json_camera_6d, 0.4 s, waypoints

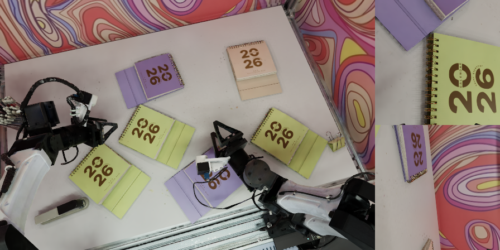R 84 17 700, -54 -74 40, 4 -49 -87, 64. L -241 0 733, 57 -24 78, 82 23 -53, 49. Camera 790, 0 -29 -96
{"right": {"position": [0.084, 0.017, 0.700], "rotation": [-0.842, 0.452, -0.295, 0.040, -0.493, -0.869], "gripper": 0.064}, "left": {"position": [-0.241, 0.000, 0.733], "rotation": [0.049, -0.943, -0.330, 0.818, 0.227, -0.528], "gripper": 0.049}}

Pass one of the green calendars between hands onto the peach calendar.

{"right": {"position": [0.083, 0.014, 0.690], "rotation": [-0.835, 0.448, -0.320, 0.080, -0.475, -0.876], "gripper": 0.063}, "left": {"position": [-0.241, -0.001, 0.733], "rotation": [0.049, -0.943, -0.330, 0.818, 0.227, -0.528], "gripper": 0.049}}
